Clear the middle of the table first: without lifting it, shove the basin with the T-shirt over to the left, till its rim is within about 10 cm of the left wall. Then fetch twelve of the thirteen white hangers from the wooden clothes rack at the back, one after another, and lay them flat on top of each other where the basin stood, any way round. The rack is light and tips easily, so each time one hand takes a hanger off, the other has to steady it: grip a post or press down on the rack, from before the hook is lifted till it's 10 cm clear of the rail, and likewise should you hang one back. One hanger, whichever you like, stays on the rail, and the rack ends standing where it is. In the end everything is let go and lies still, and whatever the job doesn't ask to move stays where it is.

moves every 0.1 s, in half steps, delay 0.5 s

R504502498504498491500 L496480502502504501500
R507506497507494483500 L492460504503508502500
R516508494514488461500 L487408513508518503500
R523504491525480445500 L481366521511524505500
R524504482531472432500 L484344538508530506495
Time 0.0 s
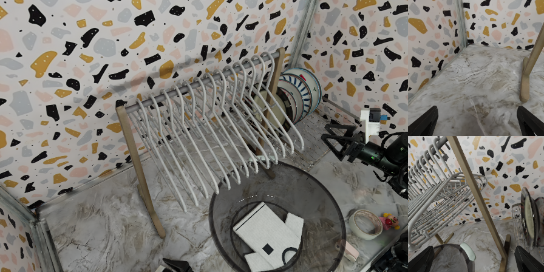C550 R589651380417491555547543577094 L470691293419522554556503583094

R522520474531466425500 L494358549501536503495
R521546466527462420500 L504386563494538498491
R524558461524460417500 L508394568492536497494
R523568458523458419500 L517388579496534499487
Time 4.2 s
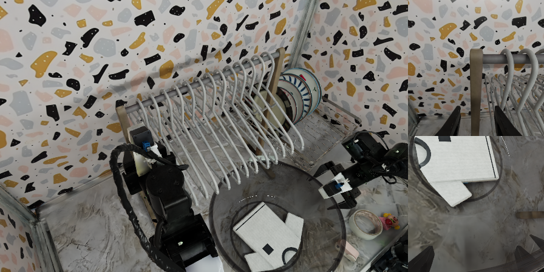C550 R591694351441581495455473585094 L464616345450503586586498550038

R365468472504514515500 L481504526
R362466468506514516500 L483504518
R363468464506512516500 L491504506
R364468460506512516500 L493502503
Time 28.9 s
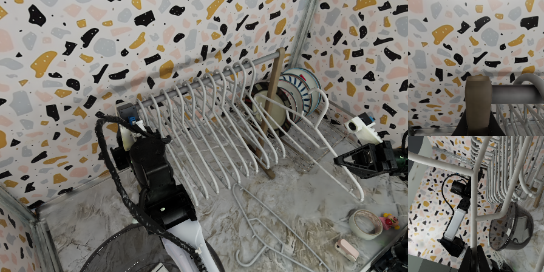C550 R579631332400494495492593536006 L457615356449503586586499551017

R530622491550504425494
R517624492550504428494
R507622493553506432494
R481620489554506437494
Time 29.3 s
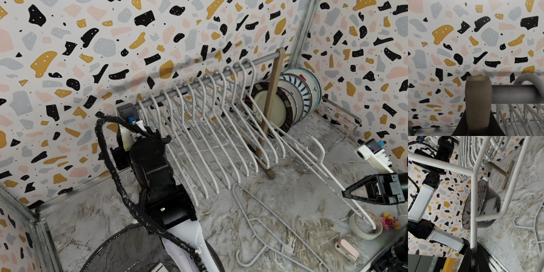C550 R585651324404528496522583551006 L457615356449503586586499551017

R458618487553508442494
R432614483549510451494
R412596480544510462494
R402576481536510478494
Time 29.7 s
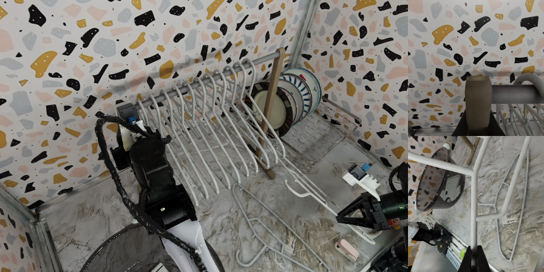C550 R587672318423563501546556569006 L457615356449503586586499551017

R402566478529510488494
R428560488520510499494
R456554497512510503494
R477536506506510509494
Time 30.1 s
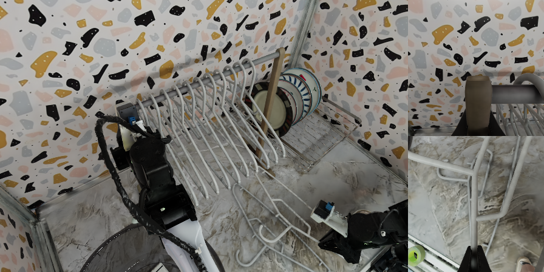C550 R581698312454587517556513582006 L457615356449503586586499551017

R486526507503508509494
R496520507503508507494
R500516507502506504494
R500508507502506504494
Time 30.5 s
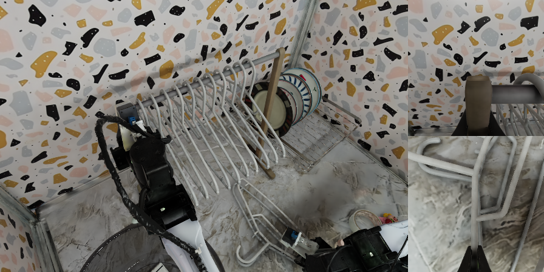C550 R570712308463589528556497583006 L457615356449503586586499551017

R503504507501506503494
R504502508502506501494
R506502509502506501494
R507504507503506499494
